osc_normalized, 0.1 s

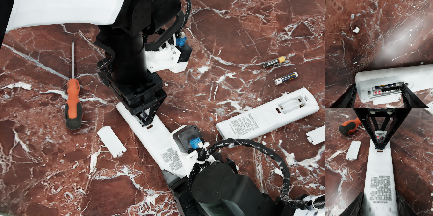R 168 20 19, 58 60 -55, 71 -70 -2, 49. L 263 117 27, -15 -10 -98, -68 -72 17, 67. Camera -107 -4 700, 49 10 -87, 19 -98 0

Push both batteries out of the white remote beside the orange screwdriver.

[0.000, 0.000, 0.000, 0.000, 0.000, 0.000, 0.84, 0.003, -0.003, 0.008, -0.033, 0.027, 0.001, -0.36]
